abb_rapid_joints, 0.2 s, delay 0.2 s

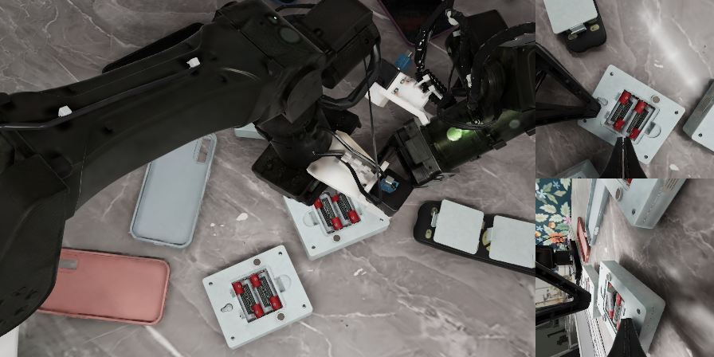R joints 17 116 62 -40 -59 -15, 264 -79 38, -29 81 -52, 33 -43 -84, 0. L joints -45 117 89 -55 19 81, 249 -29 67, -16 -30 -94, -80 60 -6, 4. Camera 11 13 723, 35 3 -94, 1 -100 -3
T_ROB_R: MoveAbsJ [16.8,115.9,61.8,-39.5,-58.5,-15.0], vmax, fine, tool0;
T_ROB_R: g_MoveTo 0.0;
T_ROB_L: MoveAbsJ [-45.4,117.1,89.1,-54.9,19.4,80.5], vmax, fine, tool0;
T_ROB_L: g_MoveTo 4.3;

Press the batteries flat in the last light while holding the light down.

T_ROB_R: MoveAbsJ [16.8,117.1,61.9,-38.9,-55.7,-14.7], vmax, fine, tool0;
T_ROB_L: MoveAbsJ [-45.4,119.7,90.2,-55.5,20.0,80.4], vmax, fine, tool0;
T_ROB_L: g_MoveTo 3.2;
